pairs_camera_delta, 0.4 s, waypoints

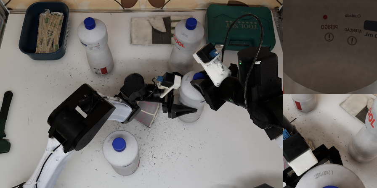R 150 -37 672, -50 -26 83, 73 -64 24, 30. L 157 9 783, 98 10 -18, -17 90 -40, 77. Camera 854, -1 -40 -92

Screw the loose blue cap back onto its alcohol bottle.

R: position x=+12 y=-12 z=-6 rotation rx=+0.4 ry=+8.6 rz=+24.6 grip=-16 | L: position x=+3 y=-18 z=-11 rotation rx=-1.0 ry=-1.3 rz=-6.1 grip=-17
